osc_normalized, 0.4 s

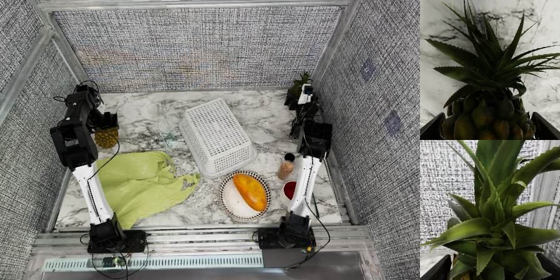R 645 -472 99, 100 -7 6, -7 -100 0, 92. L 485 433 51, 16 -3 -99, 19 -98 7, 93. Camera -183 -37 961, 55 0 -84, -2 -100 -1

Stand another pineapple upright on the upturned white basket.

[0.000, 0.000, 0.000, 0.000, 0.000, 0.000, -1.00, 0.000, 0.000, 0.012, -0.002, -0.007, 0.000, -1.00]
